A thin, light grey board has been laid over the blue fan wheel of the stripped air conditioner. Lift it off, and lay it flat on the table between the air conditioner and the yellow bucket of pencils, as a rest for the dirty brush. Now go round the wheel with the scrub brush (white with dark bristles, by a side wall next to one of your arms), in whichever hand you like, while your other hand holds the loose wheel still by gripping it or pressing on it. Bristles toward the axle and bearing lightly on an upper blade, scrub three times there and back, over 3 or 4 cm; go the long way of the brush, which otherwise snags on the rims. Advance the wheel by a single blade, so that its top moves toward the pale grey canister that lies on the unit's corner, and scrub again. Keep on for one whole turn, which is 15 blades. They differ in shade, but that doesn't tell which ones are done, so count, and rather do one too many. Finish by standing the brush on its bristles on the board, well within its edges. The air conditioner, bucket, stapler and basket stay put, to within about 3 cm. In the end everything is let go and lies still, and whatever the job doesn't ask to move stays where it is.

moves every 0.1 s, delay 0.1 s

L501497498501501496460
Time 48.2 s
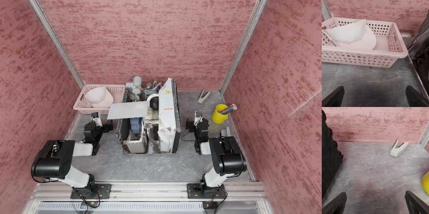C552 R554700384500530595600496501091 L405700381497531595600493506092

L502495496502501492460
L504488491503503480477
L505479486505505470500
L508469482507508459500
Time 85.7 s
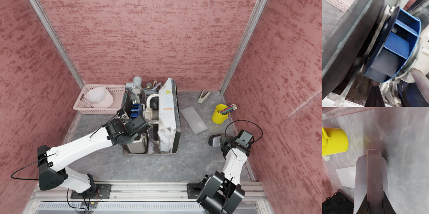C552 R589701342506582556511556418016 L463669347493575565587472541000

R520488520495459449490
R519488520494459450490
R518491519492459451490
R516493519491459451490
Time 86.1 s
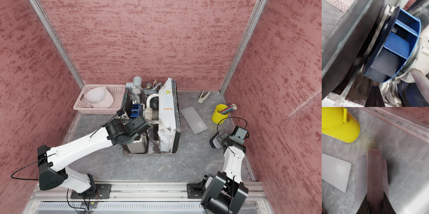C552 R591701346517581556564534431016 L463669347493575565587472541000

R515496518491462454490
R514498516491465458490
R513499512493473467490
R511497511496480474490
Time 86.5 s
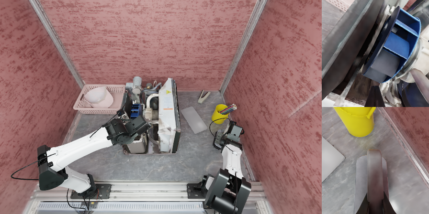C552 R593703349526579555591498460016 L463669347493575565587472541000

R509494509499487482490
R507493508502492487490
R506493507503496491490
R505494506503498494490
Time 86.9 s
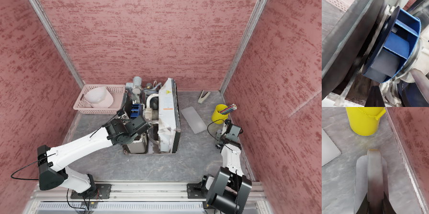C552 R594703350530578555595483473016 L463669347493575565587472541000

R505493506503499495490
R505493506504499495490
R504494505503500496490
R502496504503500498490
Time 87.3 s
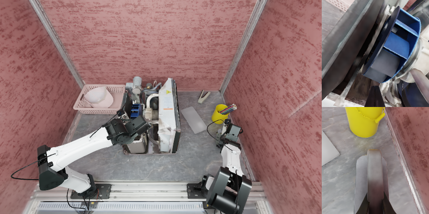C552 R595702351532576557594480474016 L463669347493575565587472541000

R501497502
hold
hold
hold
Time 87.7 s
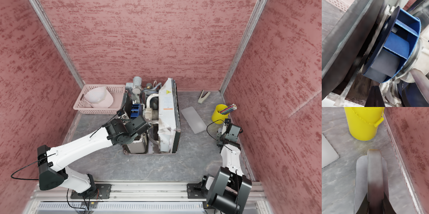C552 R596702352533575558594479474016 L463669347493575565587472541000

hold
R500501499
R500503499
R500507499
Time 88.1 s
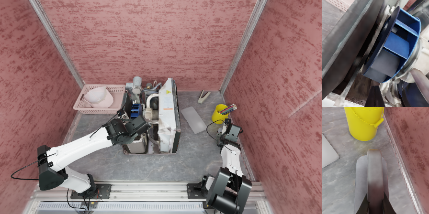C552 R596702352533574558594479474016 L463669347493575565587472541000

R501510500500500502490
R502513501
R501515502500499503490
R501514501501500503490
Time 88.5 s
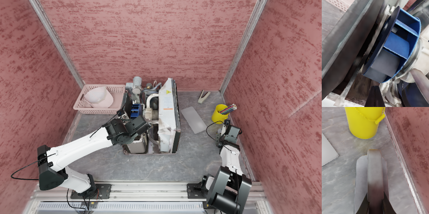C552 R595704352532575558594480474016 L463669347493575565587472541000

R501512502501500503490
R501507503
R501505503
R501503502
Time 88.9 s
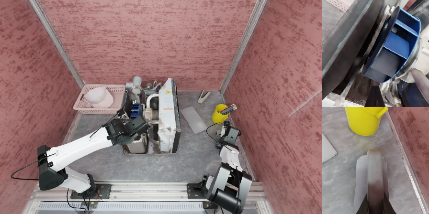C552 R596707352531575559595481474016 L463669347493575565587472541000

R501504500
R500504500
R500505499
R500504499
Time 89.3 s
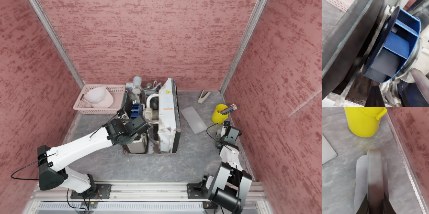C552 R596708352531575559595481474016 L463669347493575565587472541000

R500502499
hold
hold
R500501500500500500533
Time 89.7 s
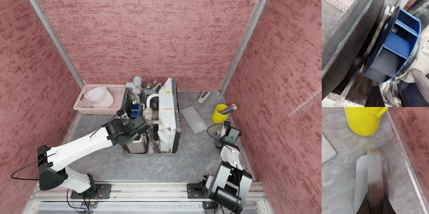C552 R596708352530575559595482474016 L463669347493575565587472541000

R500500500500500500533
R500501500500500500525
R499502499
R499502498
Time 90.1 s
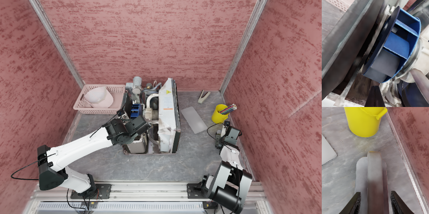C552 R596708353530574560595482474048 L463669347493575565587472541000

R499502498
R499502499500500501500
R499502500502500501500
R500501502507499502500
R500499505512499503500
R501494509518498504500
R501489514523497504500
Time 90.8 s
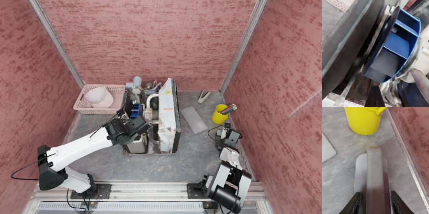C552 R596710351528573563595486473048 L463669347493575565587472541000

R501485516525496503500
R500485517524496502500
R500484517520496501500
R500483515516497500500
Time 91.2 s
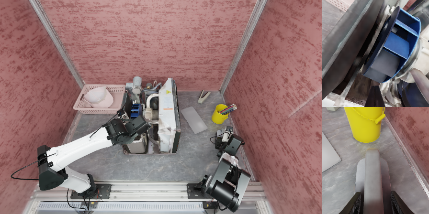C552 R596711353524562575596496472048 L463669347493575565587472541000

R501483512512498499500
R501487509508499499500
R501492506505499500500
R501495503503499500500
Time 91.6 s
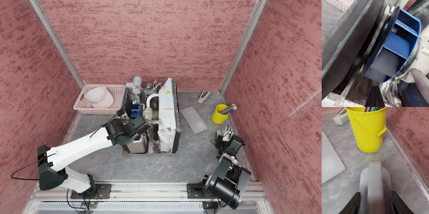C552 R596708356523554581597499474048 L463669347493575565587472541000

R500496502
R500497502
R500498501
hold
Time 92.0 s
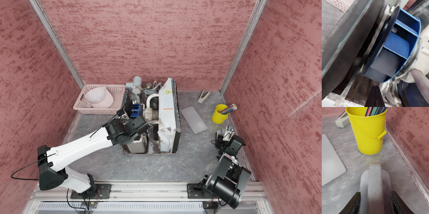C552 R596707356522552582597499475048 L463669347493575565587472541000

hold
hold
R500500500500501500460
R500500500500501500460
